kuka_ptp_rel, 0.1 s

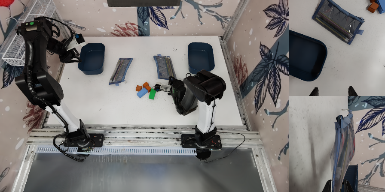R joints 29 110 18 76 20 -78, 364 -171 56, 95 13 -29, 30 -8 95, 15. L joints 16 102 109 -87 29 81, 362 323 254, 27 -42 -87, -91 -40 -9, 37. Camera -198 -36 882, 47 3 -88, 1 -100 -2

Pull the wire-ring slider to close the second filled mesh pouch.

R: PTP_REL {A1 0.03, A2 0.80, A3 -0.04, A4 0.98, A5 0.04, A6 0.00}
R: GRIP(0.0)
L: PTP_REL {A1 -0.02, A2 -0.23, A3 -0.22, A4 0.25, A5 -0.04, A6 -0.18}
L: GRIP(36.1)
